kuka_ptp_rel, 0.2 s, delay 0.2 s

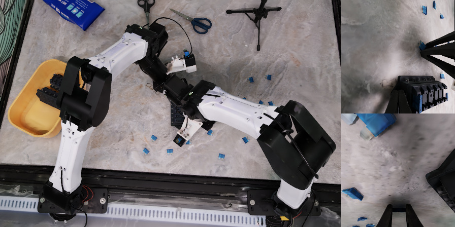R joints 48 111 70 -49 16 -93, 261 -82 14, 21 -18 -96, 63 78 -1, 17. L joints -27 140 108 -67 45 49, 331 0 19, -41 -57 -71, -81 -12 57, 0. Camera -2 -5 845, 31 3 -95, 1 -100 -3

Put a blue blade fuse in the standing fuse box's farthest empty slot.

R: PTP_REL {A1 0.00, A2 -1.26, A3 1.75, A4 -3.38, A5 -0.04, A6 0.01}
R: GRIP(4.3)
